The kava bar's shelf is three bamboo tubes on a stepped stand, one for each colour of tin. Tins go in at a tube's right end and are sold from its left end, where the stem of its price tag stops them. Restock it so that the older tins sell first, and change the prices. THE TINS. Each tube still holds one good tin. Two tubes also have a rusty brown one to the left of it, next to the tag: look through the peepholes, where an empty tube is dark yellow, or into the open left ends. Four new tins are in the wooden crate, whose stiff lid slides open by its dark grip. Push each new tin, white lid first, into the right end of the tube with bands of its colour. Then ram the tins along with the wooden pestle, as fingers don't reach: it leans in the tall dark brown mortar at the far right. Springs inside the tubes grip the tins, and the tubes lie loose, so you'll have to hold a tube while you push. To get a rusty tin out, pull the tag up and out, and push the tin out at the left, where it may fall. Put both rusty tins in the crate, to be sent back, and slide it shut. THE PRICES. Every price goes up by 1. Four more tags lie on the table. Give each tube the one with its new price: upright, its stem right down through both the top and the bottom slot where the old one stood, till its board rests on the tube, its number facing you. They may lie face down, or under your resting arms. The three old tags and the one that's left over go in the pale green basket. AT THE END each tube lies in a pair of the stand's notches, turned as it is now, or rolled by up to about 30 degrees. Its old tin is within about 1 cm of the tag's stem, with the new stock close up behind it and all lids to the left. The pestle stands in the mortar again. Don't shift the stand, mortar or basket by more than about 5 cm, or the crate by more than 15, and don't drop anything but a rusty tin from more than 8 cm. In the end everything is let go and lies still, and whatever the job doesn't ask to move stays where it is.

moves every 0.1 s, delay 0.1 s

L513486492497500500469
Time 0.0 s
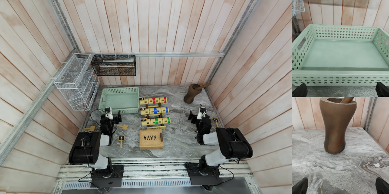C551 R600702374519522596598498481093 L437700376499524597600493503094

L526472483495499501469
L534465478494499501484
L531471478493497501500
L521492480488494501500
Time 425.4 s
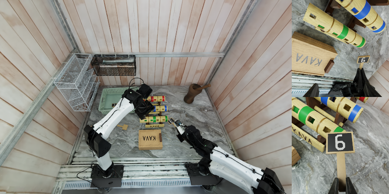C551 R550699341469554578580470552011 L505669350536592514575463554061

R462450512516502508490
R460450512516501508490
R459452511515501508490
R461454510514501508490
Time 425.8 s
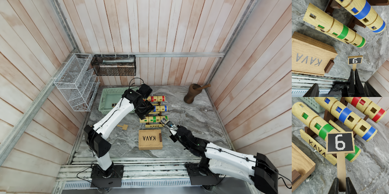C551 R539695340464549579575465556011 L505669350536592514575463554061

R472457510513502509490
R477458510512503509490
R480460510511503509490
R478462509510502508490
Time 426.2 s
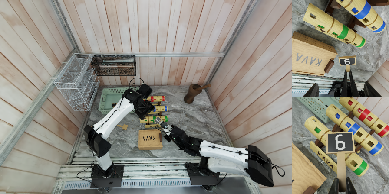C551 R529692340461545580572461557011 L505669350536592514575463554061

R480463509510502508490
R484465508509502508490
R486466508508502508490
R487466508508503509490
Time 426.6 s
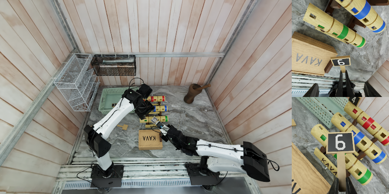C551 R524690340459543580570459559011 L505669350536592514575463554061

R487466508508503509490
R488467508508503509490
R488467508507503508490
R491467508507503509490
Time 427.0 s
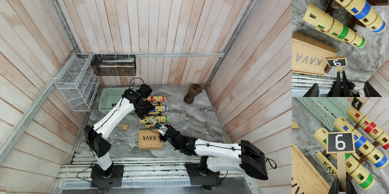C551 R521689340457542580569458559011 L505669350536592514575463554061

R493468508507504509490
R496471508506504509490
R496472508506504509490
R497472508506504508490
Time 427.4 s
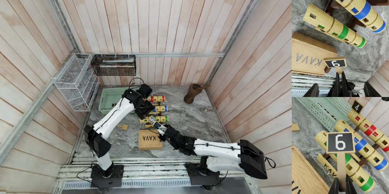C551 R520688340456541580568457559011 L505669350536592514575463554061

R497472508506504508490
R497475507505504508490
R498481505503503506490
R500490502502502504490
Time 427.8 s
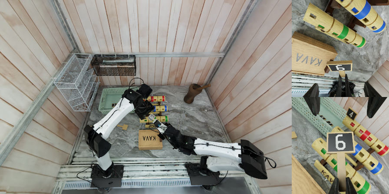C551 R519683342457536583572458556011 L505669350536592514575463554061

R501496500
hold
hold
hold
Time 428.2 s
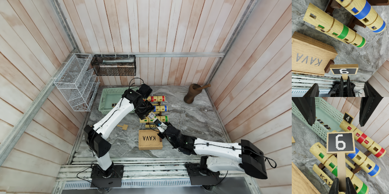C551 R519681342457533584574459554011 L505669350536592514575463554061

hold
R500502499
R500503499
R500503499
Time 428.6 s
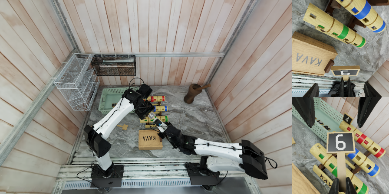C551 R519681342457533584574460554011 L505669350536592514575463554061

R501503500
R501503500
R501503500 L505505502501498499500
R501503500 L508510503502496499500
R501503500 L511513504503494499500
R501503500 L510514505503494499500
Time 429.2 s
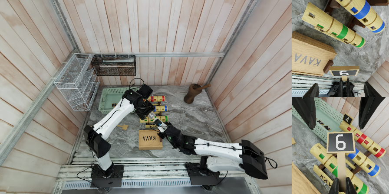C551 R519681342457533584574460554011 L506671350536592515574462556061

R501503500 L508512508503495499500
R501503500 L506511509502496499500
R501503500 L505510508502497499500
R500503499 L506512506
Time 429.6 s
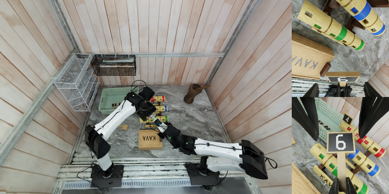C551 R519681342457533584574460554011 L508673351536591518572460558061

R500503499 L505514505
R500502500 L505512504
L503509504
L503508503
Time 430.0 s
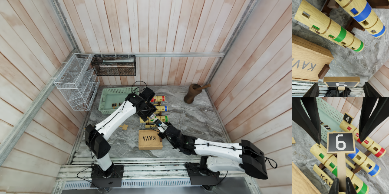C551 R519681342457533584574460554011 L508674351537591518571460558061

L502508503
L502508502
L501508502
L501507501
